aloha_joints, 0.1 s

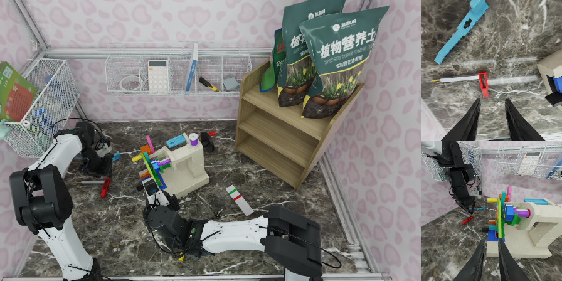R joints 75 100 59 25 42 10, 240 129 201, 84 50 -21, 52 -86 1, 23. L joints 10 112 90 -65 3 14, 376 358 82, 6 -5 -100, -8 -100 5, 38. Camera -122 -55 879, 64 0 -77, -1 -100 -1
[0.171, 1.951, 1.575, -1.141, 0.055, 0.246, 0.41, 1.300, 1.748, 1.036, 0.437, 0.742, 0.176, 0.24]

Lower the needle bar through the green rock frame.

[0.201, 1.992, 1.574, -1.144, -0.002, 0.217, 0.42, 1.300, 1.748, 1.036, 0.437, 0.742, 0.176, 0.24]
